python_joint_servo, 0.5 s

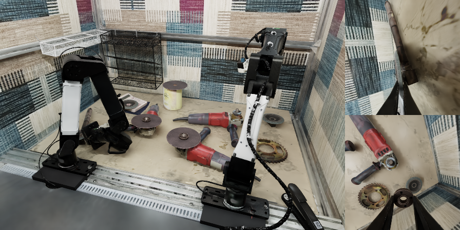R joints -8 127 140 -85 -12 -75, 478 -345 218, 31 15 -94, 89 -41 23, 38. L joints -50 104 29 -64 -53 -58, 148 334 46, 32 86 -40, -11 -39 -91, 9. Camera -531 -268 600, 84 26 -48, 29 -96 -1
right.servo_j([-0.147, 2.216, 2.450, -1.491, -0.202, -1.301])
right.gripper.move(0.038)
left.servo_j([-0.880, 1.815, 0.503, -1.118, -0.917, -1.014])
left.gripper.move(0.009)

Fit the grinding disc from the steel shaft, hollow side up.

right.gripper.move(0.000)
left.servo_j([-0.930, 1.678, 0.522, -1.299, -0.885, -1.027])
left.gripper.move(0.000)
